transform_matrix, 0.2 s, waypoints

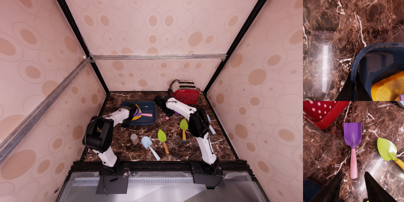R 394 -102 93, 25 -39 -88, -83 -55 1, 50. L 308 297 56, 11 43 -89, 99 0 12, 4. Camera -54 64 798, 64 -1 -77, -1 -100 0
right matrix: 0.492 -0.833 0.253 0.394 -0.734 -0.553 -0.395 -0.102 0.469 0.009 -0.883 0.093; gripper: 0.050
left matrix: -0.058 0.992 0.110 0.308 0.901 0.005 0.434 0.297 0.430 0.125 -0.894 0.056; gripper: 0.004

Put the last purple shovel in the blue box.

right matrix: 0.494 -0.833 0.251 0.397 -0.734 -0.554 -0.394 -0.105 0.467 0.011 -0.884 0.085
left matrix: -0.058 0.992 0.110 0.308 0.901 0.005 0.434 0.297 0.430 0.124 -0.894 0.056; gripper: 0.000
